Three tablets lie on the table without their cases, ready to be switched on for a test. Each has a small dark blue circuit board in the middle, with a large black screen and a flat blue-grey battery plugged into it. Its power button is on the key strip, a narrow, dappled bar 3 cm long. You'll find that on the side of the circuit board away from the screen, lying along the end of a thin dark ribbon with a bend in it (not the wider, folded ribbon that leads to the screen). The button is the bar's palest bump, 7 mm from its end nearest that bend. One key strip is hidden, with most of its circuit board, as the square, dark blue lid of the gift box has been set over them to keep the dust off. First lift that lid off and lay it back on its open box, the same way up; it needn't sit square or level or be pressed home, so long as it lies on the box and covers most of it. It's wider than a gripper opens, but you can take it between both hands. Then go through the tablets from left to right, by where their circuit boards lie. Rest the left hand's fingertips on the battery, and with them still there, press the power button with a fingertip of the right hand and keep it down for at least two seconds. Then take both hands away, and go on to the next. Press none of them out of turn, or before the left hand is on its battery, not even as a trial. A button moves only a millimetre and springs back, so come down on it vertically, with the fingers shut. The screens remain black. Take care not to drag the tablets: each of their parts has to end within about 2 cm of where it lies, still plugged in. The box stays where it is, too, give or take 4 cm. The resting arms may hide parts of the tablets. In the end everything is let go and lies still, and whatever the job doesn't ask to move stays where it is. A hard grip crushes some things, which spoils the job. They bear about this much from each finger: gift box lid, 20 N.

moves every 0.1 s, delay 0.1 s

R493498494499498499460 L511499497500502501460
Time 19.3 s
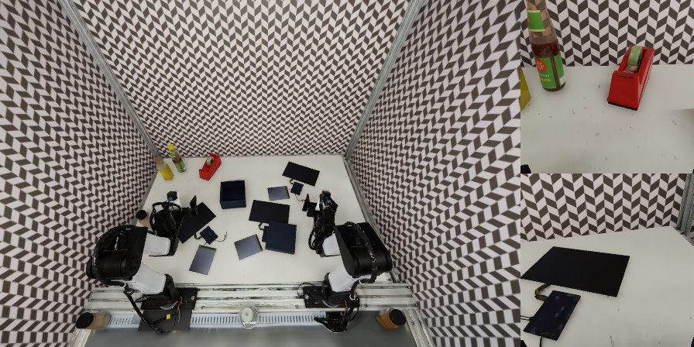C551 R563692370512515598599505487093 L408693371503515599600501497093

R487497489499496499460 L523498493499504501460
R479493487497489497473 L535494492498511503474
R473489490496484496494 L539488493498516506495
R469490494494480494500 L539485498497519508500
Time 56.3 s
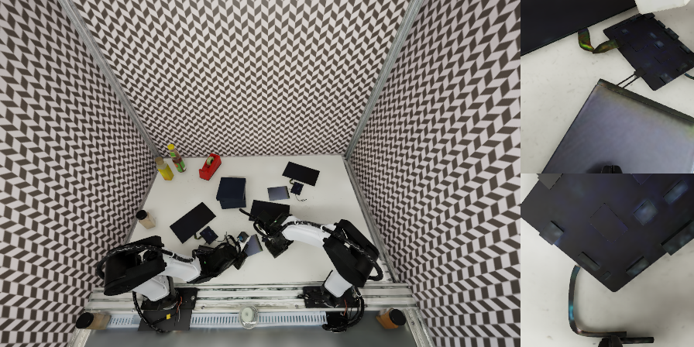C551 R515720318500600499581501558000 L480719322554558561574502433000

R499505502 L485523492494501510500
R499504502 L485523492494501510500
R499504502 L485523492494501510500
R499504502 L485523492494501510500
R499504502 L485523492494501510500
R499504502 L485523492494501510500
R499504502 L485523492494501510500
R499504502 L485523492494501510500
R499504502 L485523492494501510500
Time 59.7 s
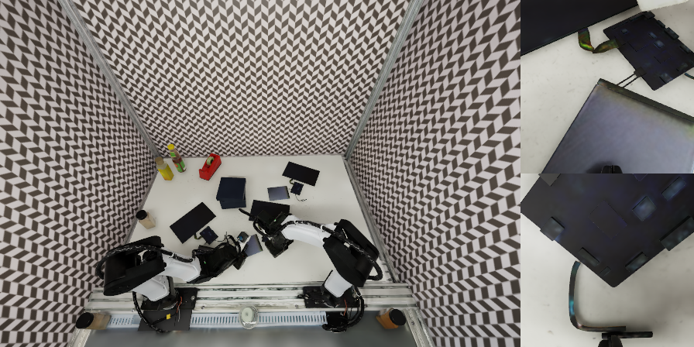C551 R515717318501600498581501558000 L479719322553560560574503432000

R517455530501509501500 L512443515498496499500
R524467536500511500500 L522446529499495498500
R525478534500509499500 L520463536498495499500
R523488530499506499500 L517482538497495502500
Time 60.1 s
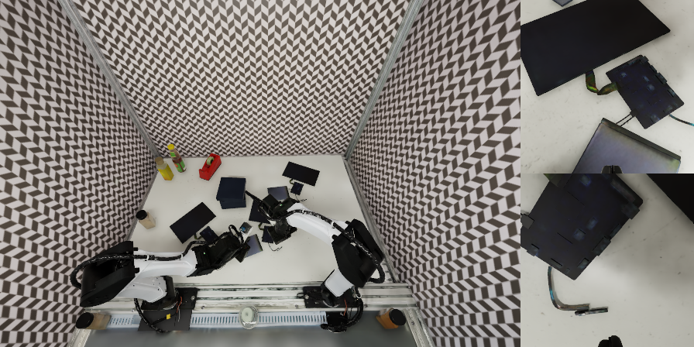C551 R519706329498600500588502547000 L485704329551560562576502435000

R516494520499502499500 L512491526497497502500
R515494523500502499500 L519487528499498500500
R515493527501503500500 L523484533501498498500
R517492534501505500500 L528483543501497497500
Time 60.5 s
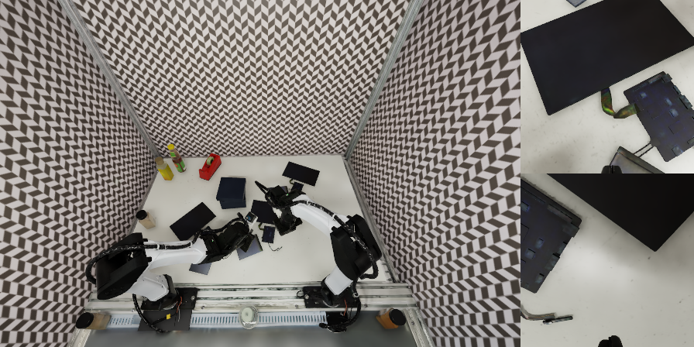C551 R525707336500600498591501542000 L487707337544567560579503439000

R514493528501504500500 L523482535502498496500
R514493526501504500500 L523481534502498496500
R516493527501504500500 L525481536502498497500
R519493533501506500500 L529482545502498497500
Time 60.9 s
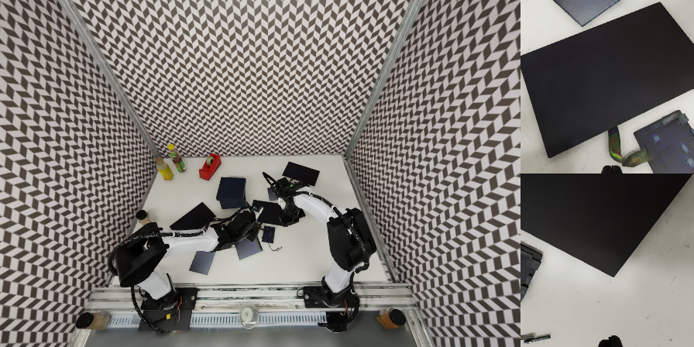C551 R529706344499600499593501536000 L493707346542569560581502441000

R516493527501505500500 L522483536503498497500
R515493526501504500500 L520484534502498498500
R516493527500504500500 L522484536502498498500
R518493534500505500500 L528482545502497498500
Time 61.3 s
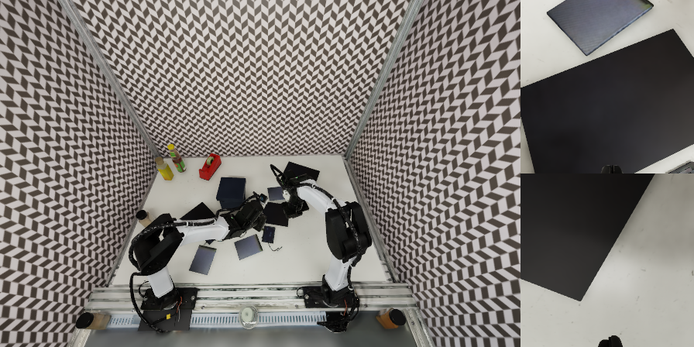C551 R534706353499600499596501529000 L499707356539570559583502444000

R516494526501505500500 L520483536503498497500
R516494524500505500500 L518484535502498498500
R517493525500505500500 L519485536501498499500
R519493534501506500500 L526483545502497498500
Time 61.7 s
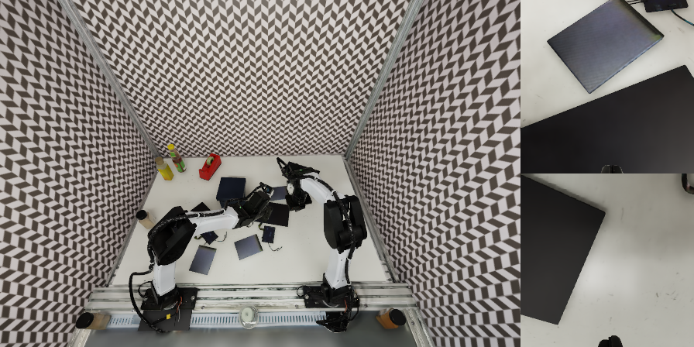C551 R538706362499600499597501522000 L505707367537571560584502446000

R517494526501505500500 L519484535502497498500
R517495523500505500500 L517487533501497499500
R517496524499505500500 L518488535501497500500
R518496529500506500500 L522487541501496499500
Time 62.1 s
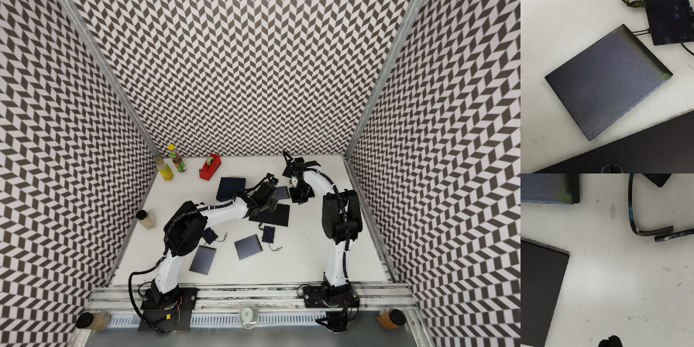C551 R543706370499600499599501516000 L511707377534573560586502448000

R517497524500505500500 L515488535501497499500
R514502515499504500500 L509495526501497499500
R510504510 L506498520
R508506509 L508499519502498498500
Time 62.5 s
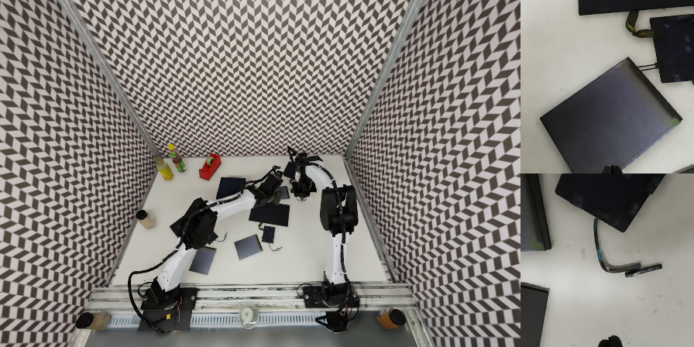C551 R546708377499600499599501511000 L515709385532574559587503450000

R508506510 L509497518503499497500
R508503511 L508493518504499496500
R507501512503501500500 L507489518504499496500
R506500513503501500500 L508487518504498495500
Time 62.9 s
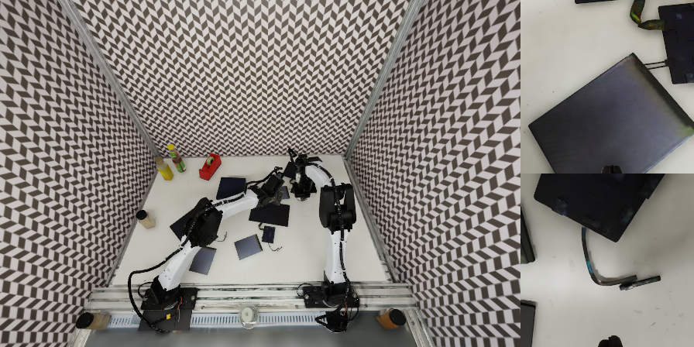C551 R548712377500600496600501510000 L515714387530576558587503451000

R506500513503501500500 L509486518505498495500
R507501513503501500500 L508488516504499496500
R507500511503501500500 L507488515504499496500
R507498510503500500500 L506486514504499496500
